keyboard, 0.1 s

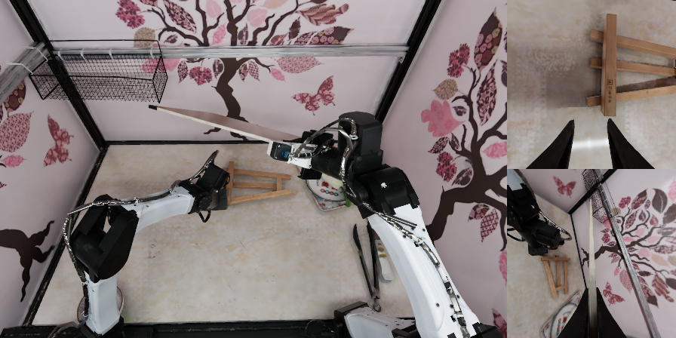R 80 448 445, -62 35 70, 22 -78 58, 8. L -121 801 530, 8 84 53, 99 -11 2, 44. Camera 873, 1 77 64, 100 -1 0

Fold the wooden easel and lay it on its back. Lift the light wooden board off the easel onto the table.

R> a2 f5 w3 q1 x8 L> a6 r3 s5 l1
